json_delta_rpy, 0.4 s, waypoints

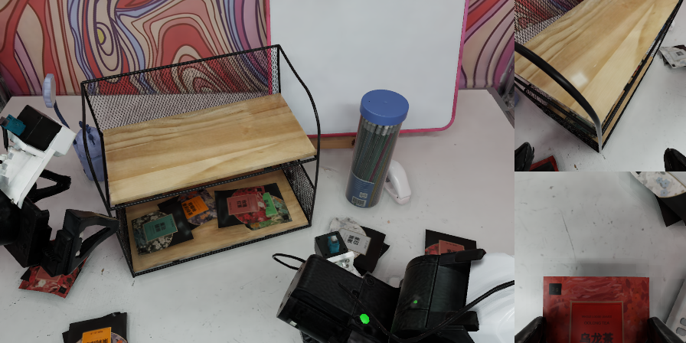R 162 -105 48, 44 7 -89, 26 -96 6, 72. L 260 203 190, 63 -55 -55, -66 -75 0, 93. Camera -65 -5 572, 70 1 -71, -1 -100 -2

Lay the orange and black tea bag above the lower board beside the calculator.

{"right": {"position": {"x": 3.7, "y": 3.8, "z": -14.6}, "rotation": {"roll": 2.9, "pitch": -3.2, "yaw": 0.3}, "grip": 0.71}, "left": {"position": {"x": 12.4, "y": -11.5, "z": 0.5}, "rotation": {"roll": -1.8, "pitch": -1.7, "yaw": -0.4}, "grip": 1.00}}
